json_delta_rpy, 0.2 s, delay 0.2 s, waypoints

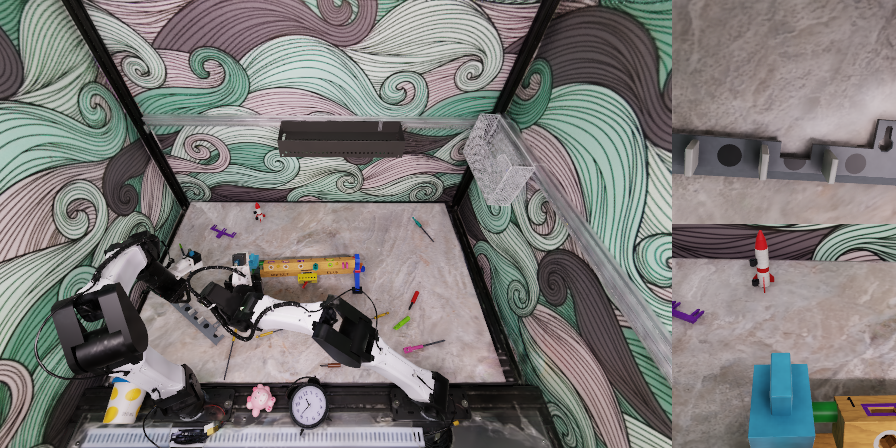R 333 198 133, 94 4 -34, 5 -100 0, 41. L 261 388 101, 3 -15 -99, -47 -88 12, 28. Camera -134 -53 896, 65 -1 -76, 0 -100 1

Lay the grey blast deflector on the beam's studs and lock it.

{"right": {"position": {"x": 0.1, "y": 0.3, "z": 0.5}, "rotation": {"roll": -0.2, "pitch": 0.4, "yaw": 0.7}}, "left": {"position": {"x": -4.0, "y": 12.0, "z": -8.0}, "rotation": {"roll": 8.1, "pitch": -0.4, "yaw": -8.3}, "grip": 0.28}}
